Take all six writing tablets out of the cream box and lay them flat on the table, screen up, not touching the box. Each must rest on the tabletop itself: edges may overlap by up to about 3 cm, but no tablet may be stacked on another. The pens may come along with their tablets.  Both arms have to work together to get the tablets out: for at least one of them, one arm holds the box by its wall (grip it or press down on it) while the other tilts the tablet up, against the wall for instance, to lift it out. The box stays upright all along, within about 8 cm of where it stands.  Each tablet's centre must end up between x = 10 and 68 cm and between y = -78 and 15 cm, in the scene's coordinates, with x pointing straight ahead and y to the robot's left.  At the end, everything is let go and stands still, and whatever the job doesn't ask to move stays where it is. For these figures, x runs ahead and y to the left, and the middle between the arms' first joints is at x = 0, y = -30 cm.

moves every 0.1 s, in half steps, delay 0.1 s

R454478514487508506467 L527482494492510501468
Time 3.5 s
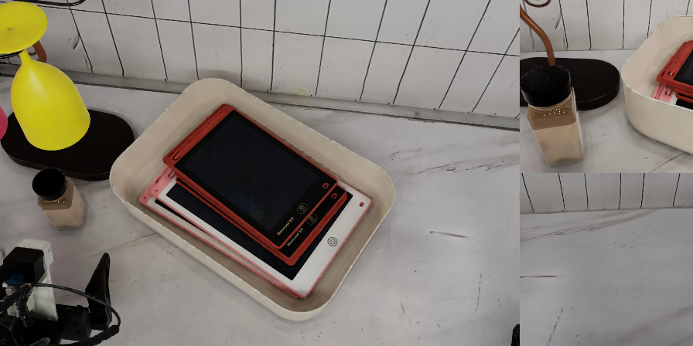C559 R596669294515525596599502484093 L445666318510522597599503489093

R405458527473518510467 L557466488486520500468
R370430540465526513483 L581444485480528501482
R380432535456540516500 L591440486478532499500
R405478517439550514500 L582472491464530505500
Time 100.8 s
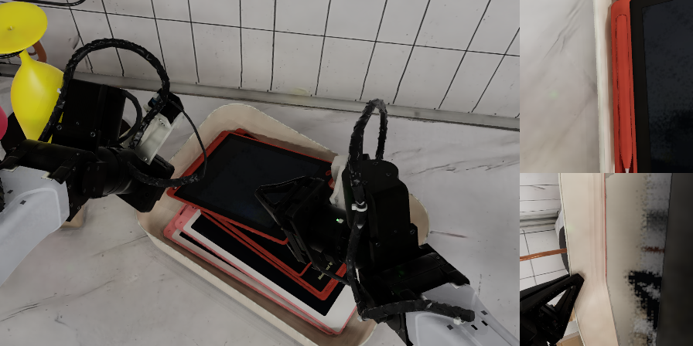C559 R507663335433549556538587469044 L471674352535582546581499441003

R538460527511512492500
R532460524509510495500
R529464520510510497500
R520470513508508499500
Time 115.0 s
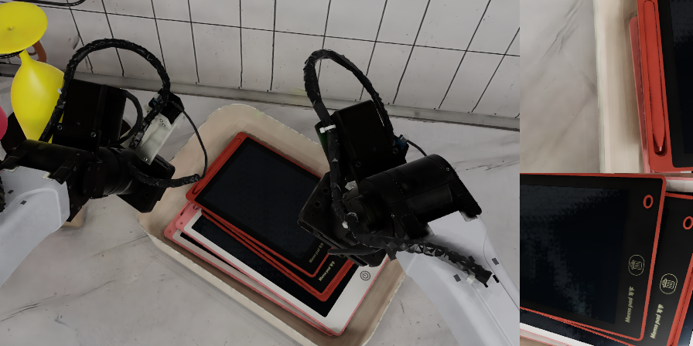C559 R527662326485594532583529453043 L471674352535582546580499441003

R490504514505496503500
R491506511
R493508509
R497506506
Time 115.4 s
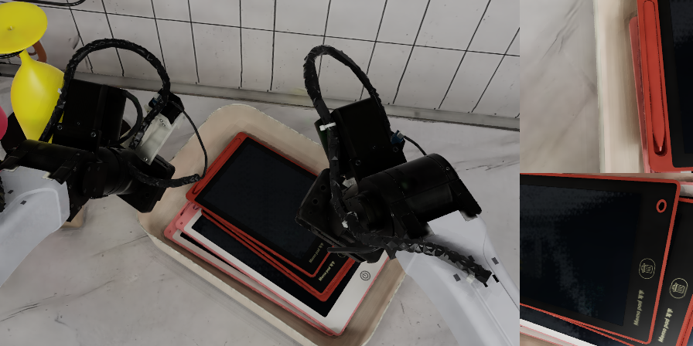C559 R526662327483593533584531456043 L471674352535582546580499441003

R499502504
hold
hold
hold
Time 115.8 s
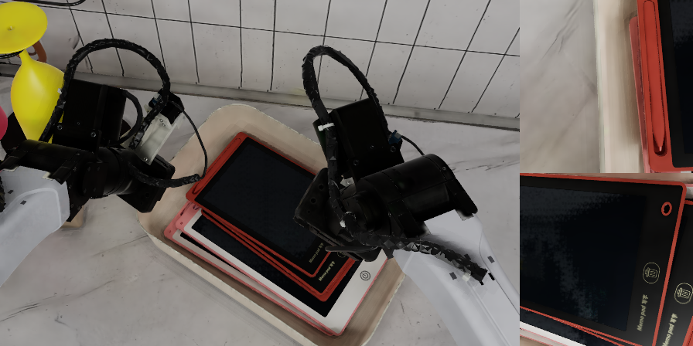C559 R526663328483593534584532456043 L471674352535582546580499441003

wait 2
R506540497483494510500
R509582495466486521500
R511610492463484521500
R512622482462484517500
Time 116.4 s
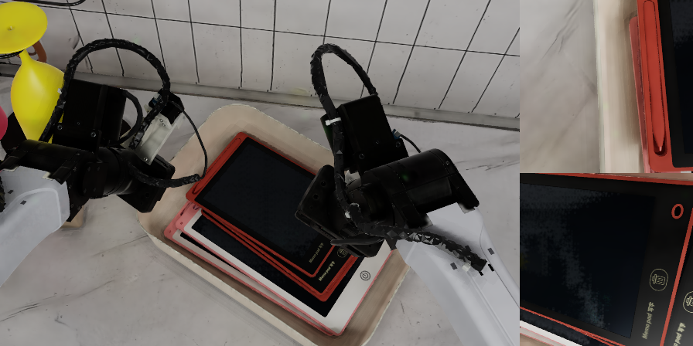C559 R526668330476593529583535456043 L471674352535582546580499441003

R500588474473488510500
R488552473485490506500
R485524478491492505500
R486512484494494503500
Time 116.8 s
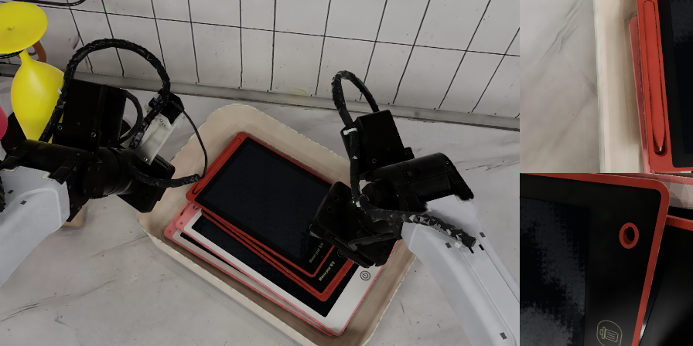C559 R530681329471594516583533454043 L471674352535582546580499441003

R488506485496494503500
R490506487
R490508485
R492508485
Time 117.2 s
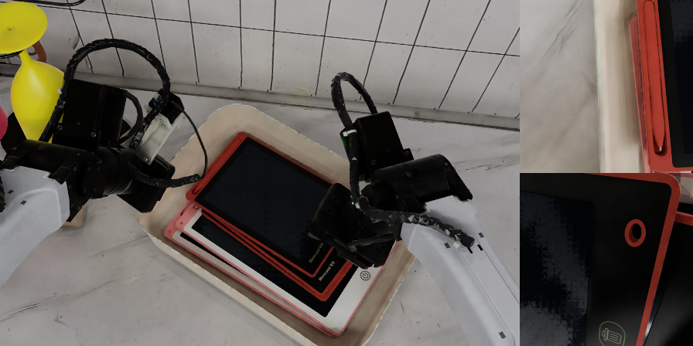C559 R529682329470594516583534455043 L471674352535582546580499441003

R492508485
R494506487
R494506487
R494506487
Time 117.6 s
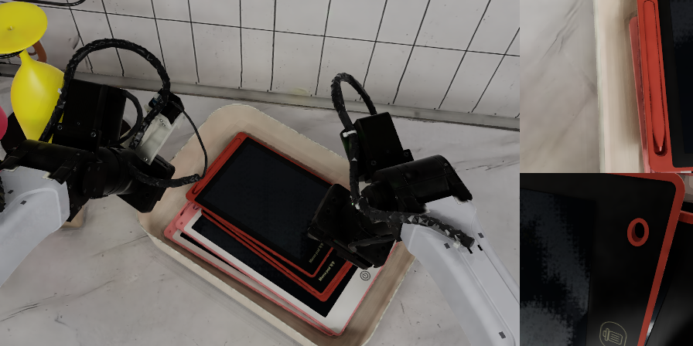C559 R529682329470594516583534456043 L471674352535582546580499441003

R494506487
R496506488
R498506488
R501506492
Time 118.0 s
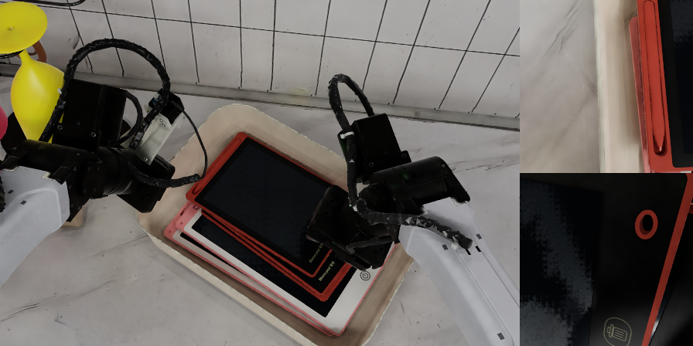C559 R528682329469594516583534457043 L471674352535582546580499441003

R503506492
R503506492
R503506494
R503504494
R501504496
R501504496
R501504496
R501504496
R503504495
R503504495
R504504497
R502504498
R504504497
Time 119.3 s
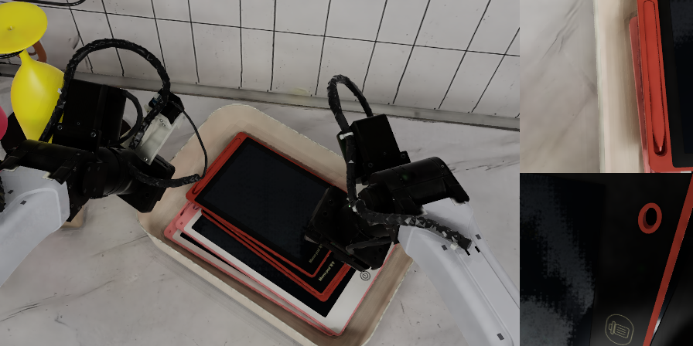C559 R528682328469594515583534457043 L471674352535582546580499441003

R502504500
R502504502
R502504502
R502504502
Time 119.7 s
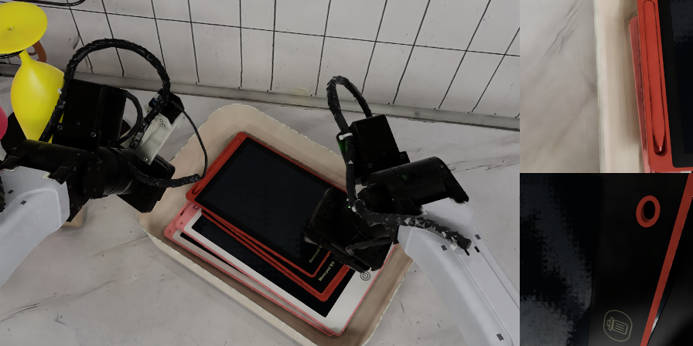C559 R527682328469594514583534456043 L471674352535582546580499441003

R503504504
R503504504
R484504512502496500500
R465504521502490502500
R457502524508484511500
R459502522511480519500
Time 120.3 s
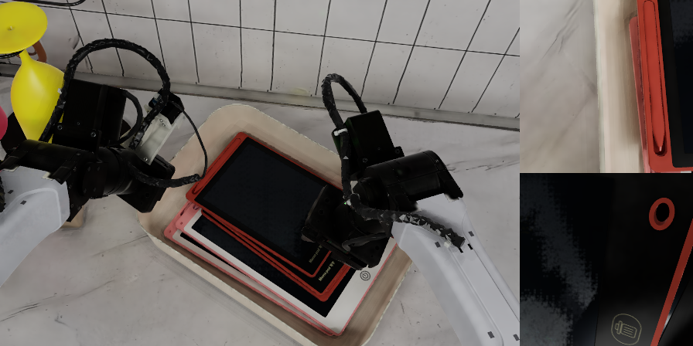C559 R526682329469594513584533457043 L471674352535582546580499441003

R465502509508482515500
R464504505508486511500
R460504501507490505500
R455506498505492503500
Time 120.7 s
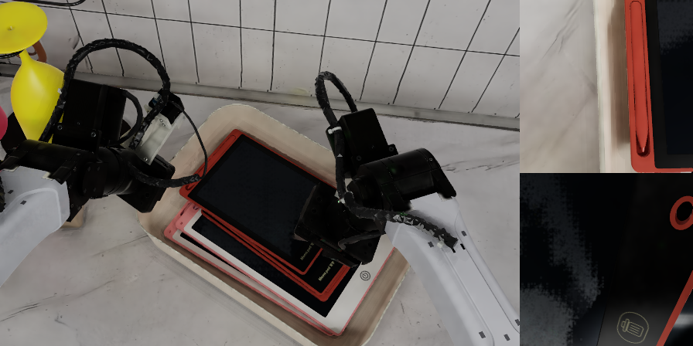C559 R523682329466593512585536461043 L471674352535582546580499441003

R449504495504492501500
R449504493504494499500
R460504501506498501500
R473502510507500505500
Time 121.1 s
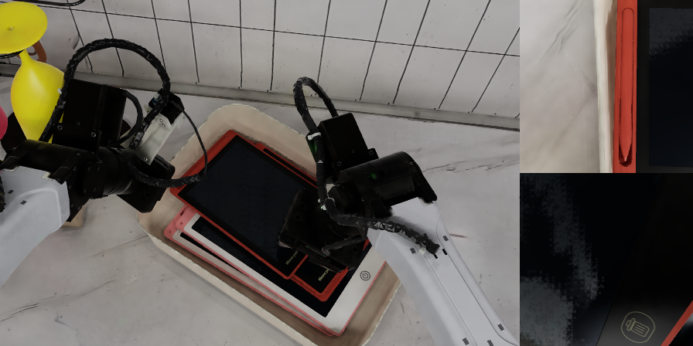C559 R518682326466594510587535464043 L471674352535582546580499441003

R482500519507500509500
R485500524510500511500
R485500522510500511500
R485500522508500511500
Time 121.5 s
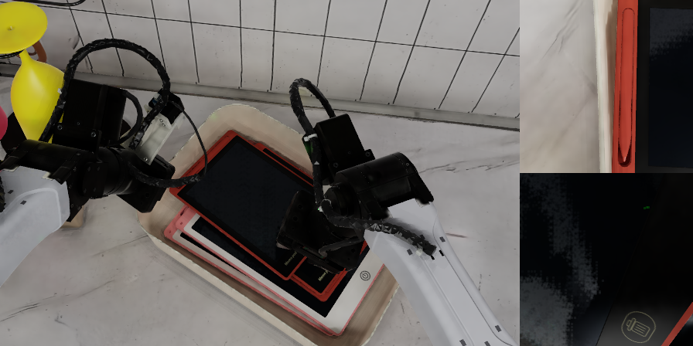C559 R518682326467594510587534464043 L471674352535582546580499441003

R485500522510500511500
R485500522509500509500
R485500522507500509500
R485500522507500509500
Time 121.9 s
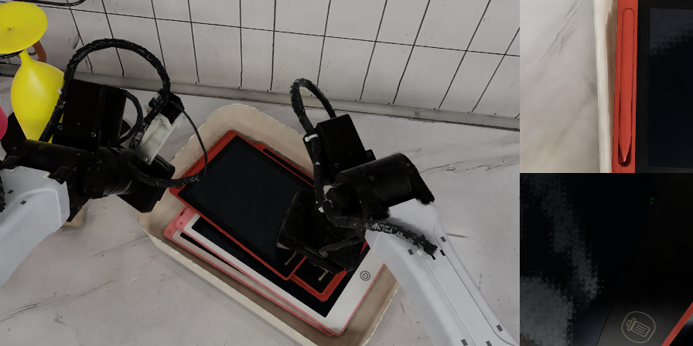C559 R518682326466594510587535464043 L471674352535582546580499441003

R485500522509500509500
R485500522509500509500
R485500522509500509500
R485500522509500509500
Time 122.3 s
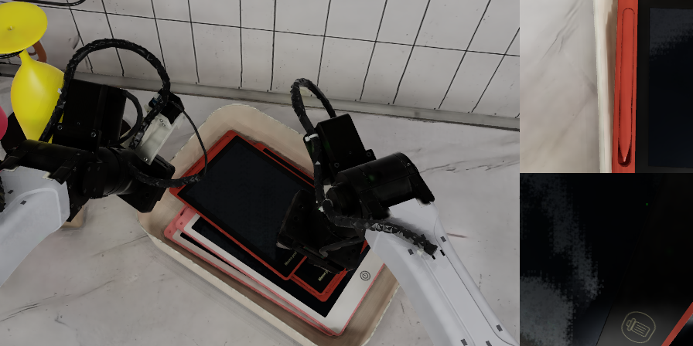C559 R518682326466594510586535464043 L471674352535582546580499441003

R485500522509500509500
R485500522509500509500
R485500522509500509500
R472486530519498509500
R459472538530496512500
R459472540534502512500
R459470542536506509500
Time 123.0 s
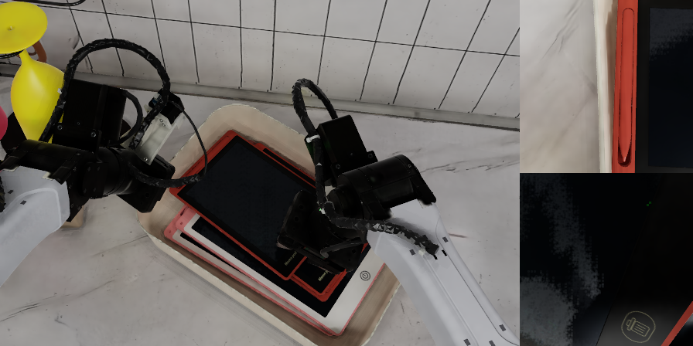C559 R518682326466593510586536464043 L471674352535582546580499441003

R459468542539502507500
R459466540543498504500
R459464538545494504500
R459464538547492502500
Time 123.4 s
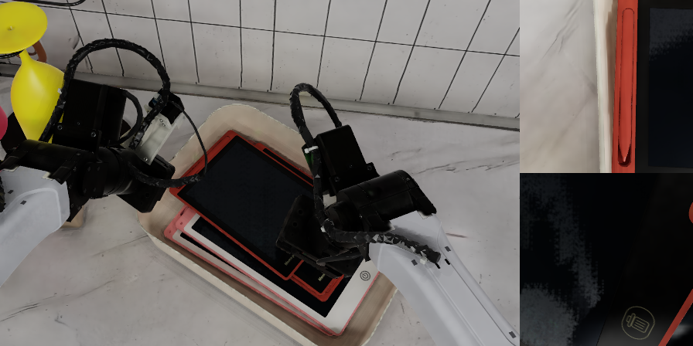C559 R518682326468593519586537464043 L471674352535582546580499441003

R459462538547490502500
R459460538547488504500
R459458538549486503500
R458456536551486503500
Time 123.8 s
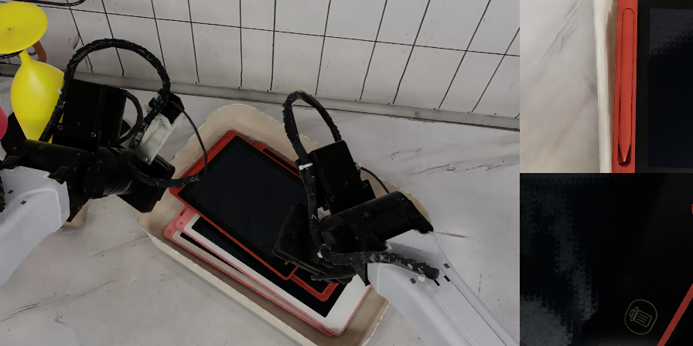C559 R518682326472592528588537469044 L471674352535582546580499441003

R458452536551486503500
R458450536551486505500
R458448536551486505500
R458448534551486507500
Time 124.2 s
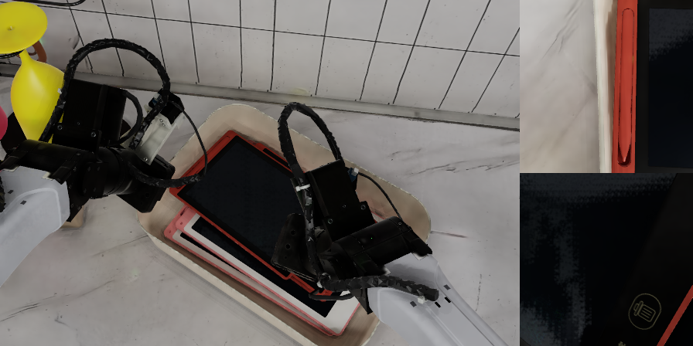C559 R518681325474589538590536476044 L471674352535582546580499441003

R458446534551488507500
R458444532552488509500
R460444532550488509500
R460442530550488509500
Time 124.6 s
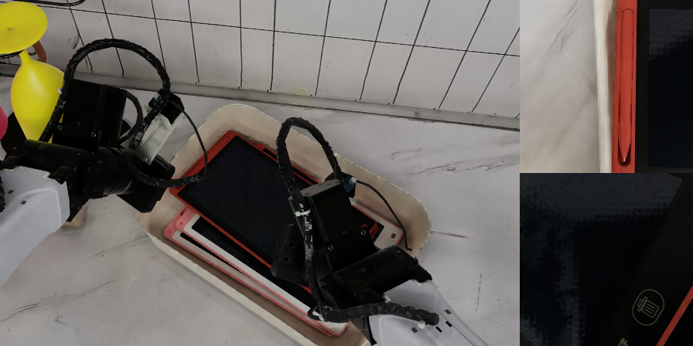C559 R517681325476584549592536483044 L471674352535582546580499441003

R463444525546490510500
R465446523544494510500
R468452520536502509500
R472458518530510510500
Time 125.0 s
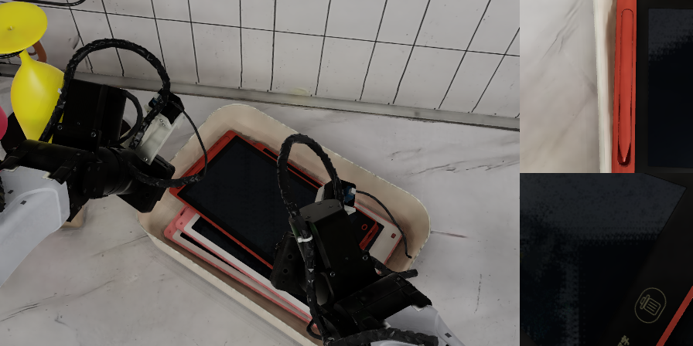C559 R517681325476579557592537488044 L471674352535582546580499441003

R474460518522520511500
R478464517518528512500
R478464517514534514500
R479466521512536515500
